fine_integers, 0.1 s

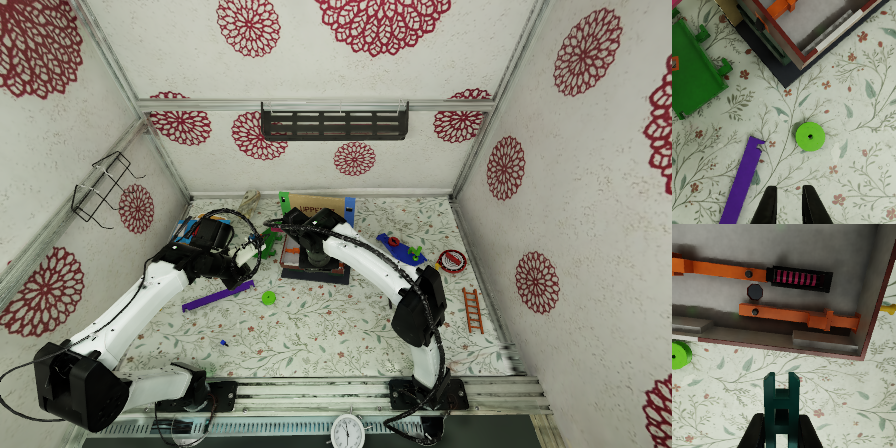R 290 -21 192, 26 2 -97, -2 -100 -2, 17. L 279 187 179, 37 -29 -88, -74 -67 -9, 15. Camera -130 -64 879, 64 0 -77, -1 -100 0
28954,-2056,19172,-30943,426,-4107,1715,27873,18701,17864,26782,-12176,7121,1453

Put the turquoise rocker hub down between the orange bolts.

32186,-541,18789,-31248,-846,-4417,0,27868,18699,17866,26770,-12174,7116,1422
